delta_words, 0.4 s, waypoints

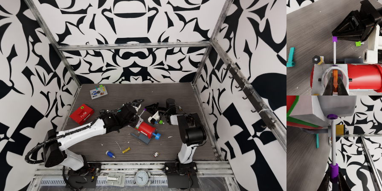R 9 779 499, -94 16 29, -13 -98 11, 12. L -61 723 401, 38 72 59, 83 1 -55, 6. Camera 921, -2 78 62, 100 2 0

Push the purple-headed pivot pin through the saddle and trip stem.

R left 1 down 1 near 3 tipaway 0 close 12 L right 0 close 6
